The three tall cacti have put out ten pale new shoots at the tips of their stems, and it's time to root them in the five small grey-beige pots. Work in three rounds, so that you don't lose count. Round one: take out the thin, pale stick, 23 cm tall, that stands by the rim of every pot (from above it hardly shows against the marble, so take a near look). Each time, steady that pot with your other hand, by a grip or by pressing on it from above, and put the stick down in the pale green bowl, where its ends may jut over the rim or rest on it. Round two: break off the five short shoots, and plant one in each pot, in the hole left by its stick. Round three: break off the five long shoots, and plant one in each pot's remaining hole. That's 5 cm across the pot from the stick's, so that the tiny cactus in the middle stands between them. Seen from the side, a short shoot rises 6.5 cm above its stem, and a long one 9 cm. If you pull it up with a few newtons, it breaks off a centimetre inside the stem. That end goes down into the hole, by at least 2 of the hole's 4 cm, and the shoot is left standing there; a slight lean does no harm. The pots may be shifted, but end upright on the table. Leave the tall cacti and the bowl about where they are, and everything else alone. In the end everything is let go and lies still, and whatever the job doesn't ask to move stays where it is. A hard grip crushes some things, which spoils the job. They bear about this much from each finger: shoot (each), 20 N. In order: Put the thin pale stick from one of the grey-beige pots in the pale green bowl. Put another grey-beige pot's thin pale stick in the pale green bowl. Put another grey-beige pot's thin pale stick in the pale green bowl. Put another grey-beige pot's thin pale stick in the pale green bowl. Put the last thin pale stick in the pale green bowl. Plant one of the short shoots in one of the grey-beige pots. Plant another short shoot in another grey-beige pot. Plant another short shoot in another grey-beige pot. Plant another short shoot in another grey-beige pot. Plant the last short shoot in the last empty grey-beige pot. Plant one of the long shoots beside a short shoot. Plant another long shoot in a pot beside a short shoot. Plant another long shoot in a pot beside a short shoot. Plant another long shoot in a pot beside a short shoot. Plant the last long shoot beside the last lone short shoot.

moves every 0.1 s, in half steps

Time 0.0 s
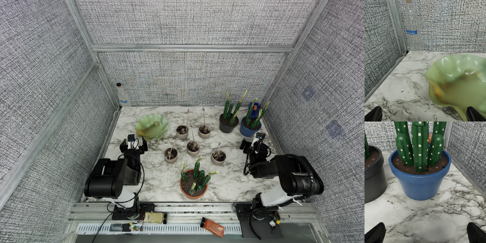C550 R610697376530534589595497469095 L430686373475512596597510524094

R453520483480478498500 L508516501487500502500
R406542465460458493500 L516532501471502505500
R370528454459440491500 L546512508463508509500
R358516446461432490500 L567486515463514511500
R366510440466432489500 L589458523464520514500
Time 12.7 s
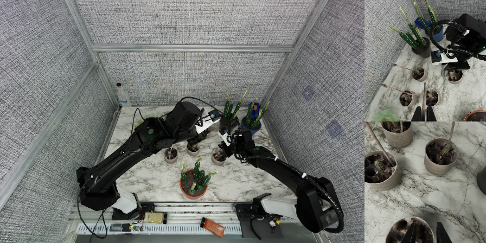C550 R553686364457568560577493563023 L520617342560554559543541419007

R336478493505480523500 L419396529561520474500
R324494491506466527500 L424402539566520473500
R340518488503454524500 L425420558569518474500
R349528485501442523500 L426430573574516473500
R397532494497456516500 L425458583570512478500
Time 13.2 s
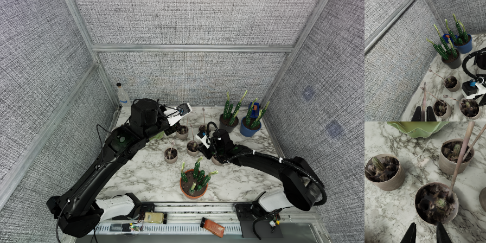C550 R523689360435562544558503581023 L499610356564526572549558435007

R438538497494470506500 L426472585569512482500
R470524496495482503500 L430496574559514486500
R482512498497490501500 L427512563554514488500
R488508498500494500500 L429530536547516492500
R492510499 L429538519544518495500
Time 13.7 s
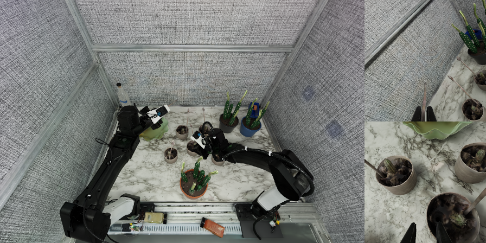C550 R517692360430562536550507586023 L480626374562509578555566448007

R496512501 L431552499538520500500
R496512501 L433564485535520503500
R496510501 L435580479531520508500
R496506499 L436590477530520512500
L433594478527520513500
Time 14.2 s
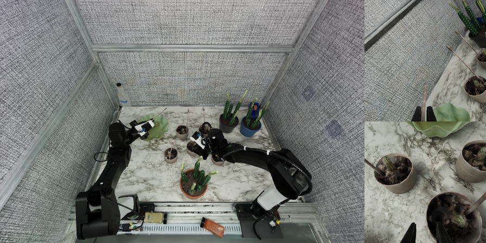C550 R517693360430562535550507587023 L464646375564504577554569451007

L431594478529520516500
L431596480527518515500
L431600480524516516500
L433594487523514514500
L434588496521510513500
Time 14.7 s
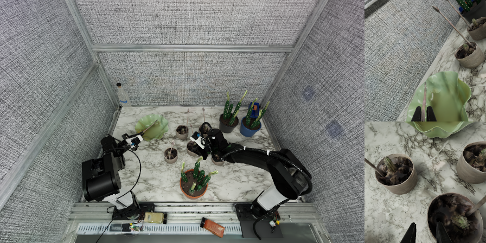C550 R517693360430562535549506587023 L444676375566505575552570451007

L453574502515508511500
L469566505512504508500
L487544508511504506500
L494538513509504505500
L498524508506504502500
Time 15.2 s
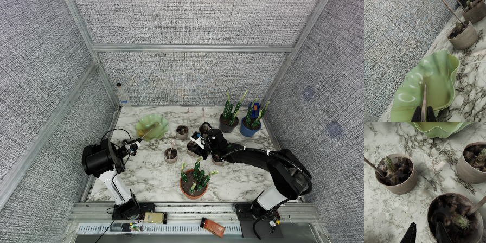C550 R517693360430562535549506587023 L439692377566506575552569449007

L501518504502504501500
L499508502
hold
hold
hold
hold
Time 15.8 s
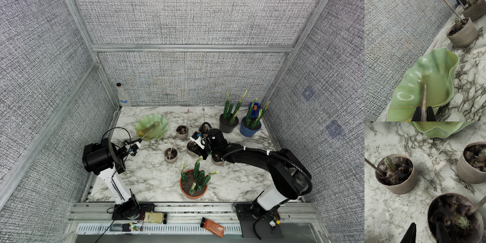C550 R517693360430562535549506587023 L439694377566506575552569449007

hold
hold
hold
hold
hold
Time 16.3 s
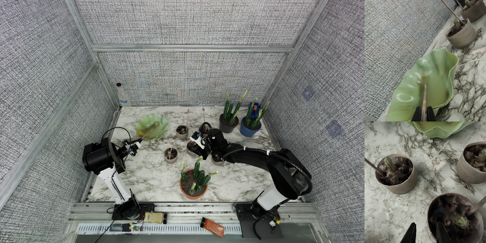C550 R517693360430562535549506587023 L439694377567505574551569449007

hold
hold
hold
R494502506502500501500 L500500500500500500533
R487504513503502503500 L500500500500500500533
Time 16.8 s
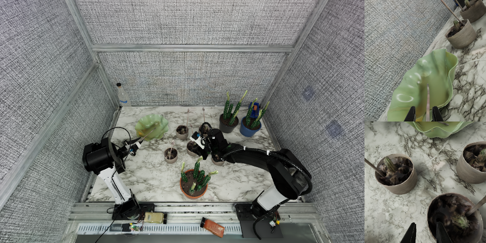C550 R517693360430562535549506587023 L439693377567505574551569449029

R475512519 L504496489496500499520
R465520524503500503500 L507492479495502496500
R466530521 L512484464491500495500
R472536514 L513472452489500494500
R487538506499500502500 L511458459487494494500
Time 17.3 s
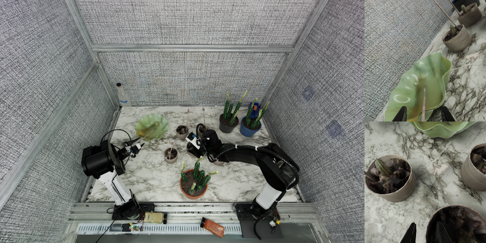C550 R511699363430562535548505588023 L441691373567506574551568447039

R495538503 L510456470483488493500
R502530501 L522456505475482492500
R505526497 L533456536467476491500
R506522494 L549448568463476492500
R506520494 L553442589462476494500
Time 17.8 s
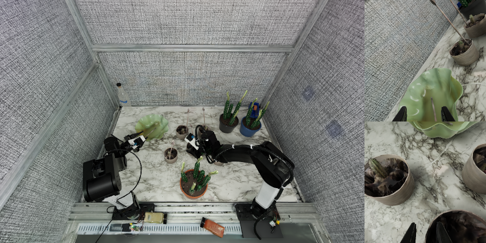C550 R510701364429560536548504588023 L449676377564511576553565446039

R509520492494502498500 L555448598459474495500
R509522492492502498500 L555458596457474497500
R509522490492502498500 L555464585453472495500
R509522490492502498500 L553462578453472495500
R509520490494500498500 L550476560446470493500
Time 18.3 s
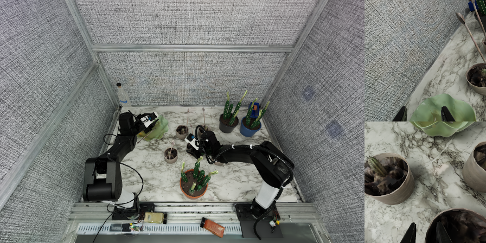C550 R510702364429561536548505588023 L465660396559522578557557441039

R506514494 L547488543439468493500
R503506499 L541502515432466491500
L537508495428464489500
L535518476426460489500
L537524464423456490500
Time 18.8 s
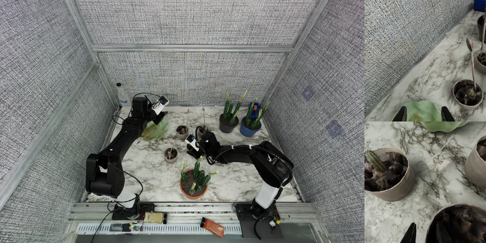C550 R511703363429562535548506587023 L478653399550545574569532435039

L542530448425454492500
L543530438426452495500
L546532422427450498500
L549530413429448500500
L556528405430448503500
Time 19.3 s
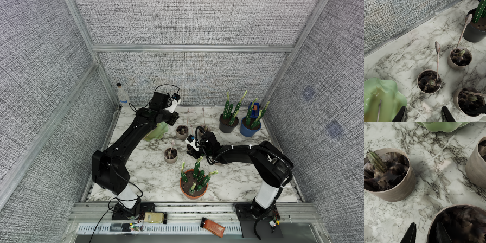C550 R510703363429561534548506588023 L494654388539570560582504442039

L557526401432450503500
L556522411440456504500
L553518420446460504500
L539506450466472502500
L529494474484484499500
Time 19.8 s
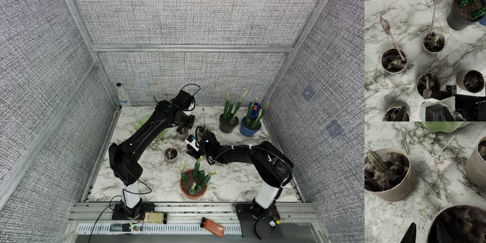C550 R510703363429561534548506588024 L511655375532585542589487457039

L506494487493488502500
L496492494497490501500
L491496495499492504500
L491498495499494504500
L491498495501494504500
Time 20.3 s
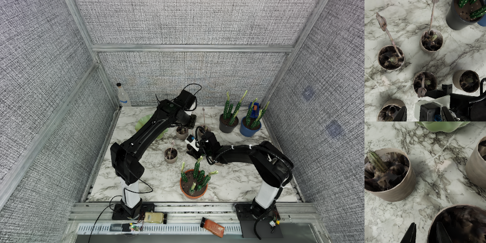C550 R510703363429561534548506588024 L511655375532585541590486460039

L493498496501494504500
L493496496
L494496498
L496494501
L497494501
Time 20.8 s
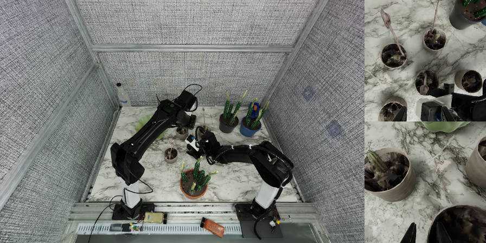C550 R510703363429561534548506588024 L511655374529586542592487462039

hold
hold
hold
R501500498498500499495 L506500506506502496500
R500498500500500500495 L512500514513500492500
R500498500500500500490 L517524518513500494500
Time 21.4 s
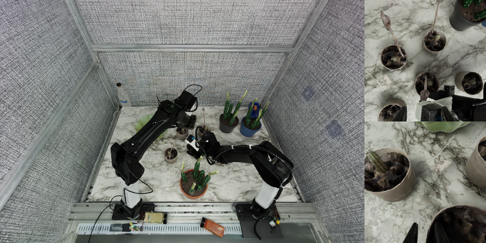C550 R510703363429561534548506588018 L511657375529586543592488462039

R500498500501500498491 L519542519512502495500
R501498498499500497492 L522542522510502495500
R501500498498500499494 L523538526508502494500
R501498498498500499495 L524526529508502494500
R501500498498500499495 L522528528506500496500
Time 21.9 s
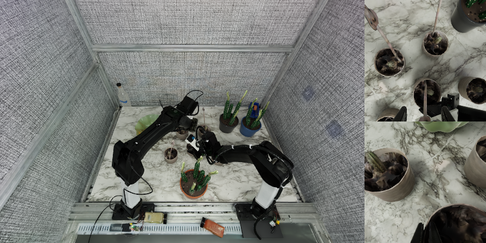C550 R511703363429561535548506587007 L514664378531584545591488461039

R501500498498500499495 L515534519
R500498500500500500495 L508536509497500501500
R500500500500500500505 L503530503
L503522503
L503520503497502501495
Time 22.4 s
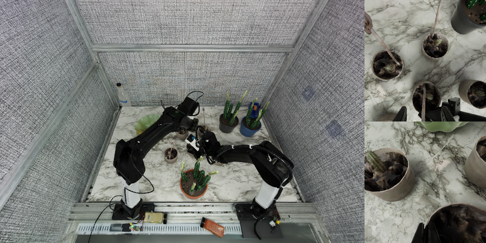C550 R511703363429562534548506588006 L515666379531584545591487461038

L503520503497502501495
L503520503497502501490
L503520503497500501490
L501514503499500502490
L502506501500500500490
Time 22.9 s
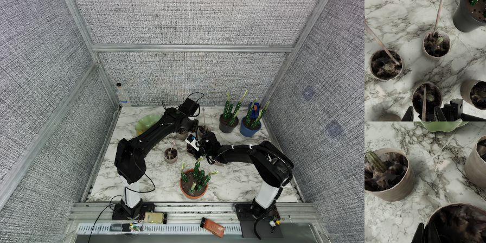C550 R511703363429562534548506588006 L515668379530585544591488461022

L502500501500500500490
L500496500500500500490
L500496500500500500492
L500496500500500500494
L500496500500500500495
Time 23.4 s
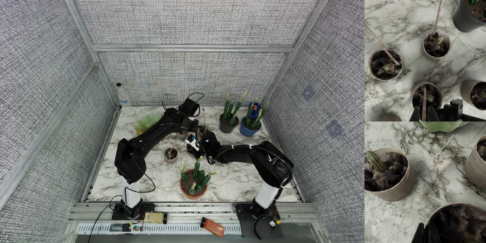C550 R511703363429562534548506588006 L515669379530585544591488461010

L500496500500500500495
L500498500500500500495
L499494497500502500505
L496490494497502501500
L492482493
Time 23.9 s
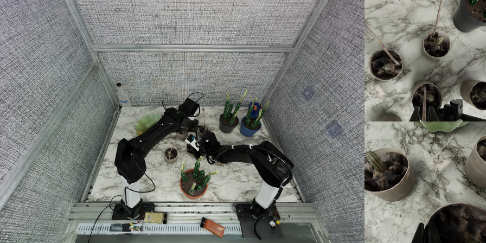C550 R511703363429562534548506588006 L515668379530585544591488461010

L489474490495502503500
L485466489494502504500
L483460486492502506500
L482456486492502506500
L478454484492502506500
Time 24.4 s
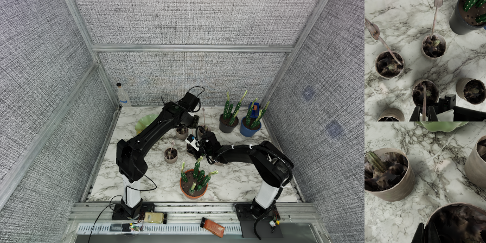C550 R511703363429562534548506588006 L515659379530585544591488461010

L479454487494502504500
L480452491497502503500
L486460498499502502500
L491468501500502500500
L491486501
